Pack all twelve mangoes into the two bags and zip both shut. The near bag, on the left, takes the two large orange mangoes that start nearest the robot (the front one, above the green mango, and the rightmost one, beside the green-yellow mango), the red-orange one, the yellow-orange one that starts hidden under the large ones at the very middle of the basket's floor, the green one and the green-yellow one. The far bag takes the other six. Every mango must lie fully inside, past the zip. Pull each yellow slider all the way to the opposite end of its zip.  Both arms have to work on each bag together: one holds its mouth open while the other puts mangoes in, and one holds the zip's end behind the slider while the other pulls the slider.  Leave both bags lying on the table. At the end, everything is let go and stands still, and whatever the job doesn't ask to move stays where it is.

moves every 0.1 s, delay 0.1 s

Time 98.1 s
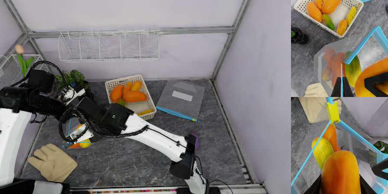C551 R439652332444576532454439565053 L431642343535587535576495435001

R479511525504501502500
R484505520504500503500
R492499513504500502514
R496495509503500502513
R497495508503500502508
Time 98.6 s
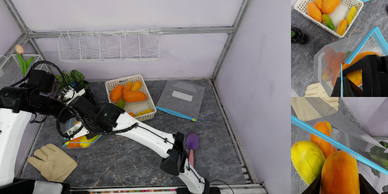C551 R433656337443575534455438564066 L431642343535587535576495435001

R498497507
R499500507
R499501506
R506493502
R512486497
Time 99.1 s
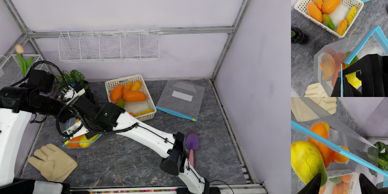C551 R433655338442574534456436563066 L430642343535587535576496436001

R521477489
R530468481
R540459471
R545453464
R549453461
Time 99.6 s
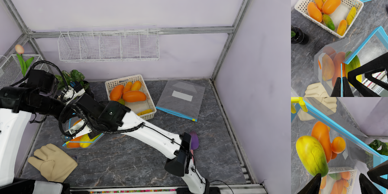C551 R439646334440572535457434562066 L431641342537586535576494435001

R553460459498502497500 L498502502
R558477477492511497500 L496505504499498503500
R557484499487519501500 L499504501
R555495519483528505500 L500503499
R553503531480533507500 L501502498
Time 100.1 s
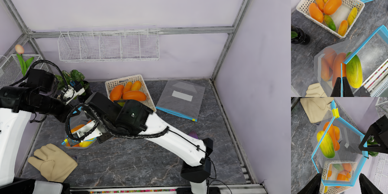C551 R456634328442573536467438571066 L430642344534587536577497436001

R546510533479535509500 L501502497
R539511531479534512500 L502502497
R531513530479534514495 L501502497
R526511532481534517495 L501501497
R520512534482534518500 L501501497
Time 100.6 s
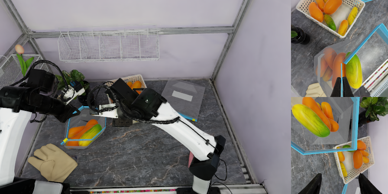C551 R471643346454579541509458590062 L430642344534587536577497436001

R516515535483535519500 L501501497
R511517536484535519500 L501501498
R507522538484535519500 L501500498
R501529540484535519500 L501500498
R497538542483536518500
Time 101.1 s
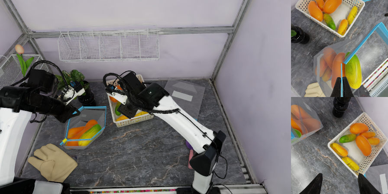C551 R477652362459579545554481582062 L430642343534587535577496436001

R493545543483536518500
R490547543484537518500
R487548544485537519500
R485548545486538519500
R482550545487538518500
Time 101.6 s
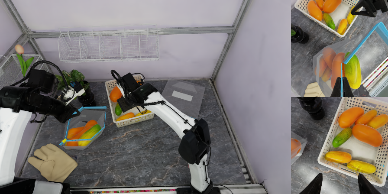C551 R473674379465582545586508551062 L430642343534587535577495436001

R480547545489538518500
R478540542491535518500
R480535539493533516500
R482530535495531514500
R484529531495528512500
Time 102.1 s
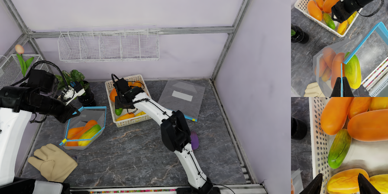C551 R464695394469584545595529512062 L430642343534587535577495436001

R492517520497521508500
R498507511499514504500
R504497505501509501500
R504492504502506500500
R503493504502504500500
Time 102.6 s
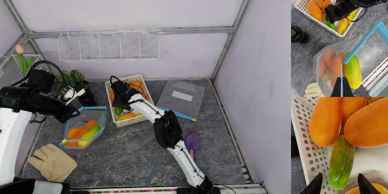C551 R461701398470584546593536496062 L430642343534587535577495436001

R503493503502503499500
R503495502502502499500
R503497501
R502499499
hold
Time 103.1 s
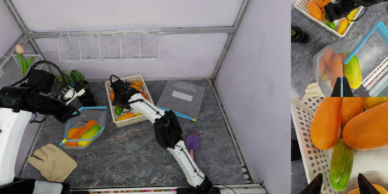C551 R462700399472583548593536494062 L430642343534587535577495436001

hold
R500499498
R500499498
R500500498
R500500498
R500500498
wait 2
R500498499
R500498499
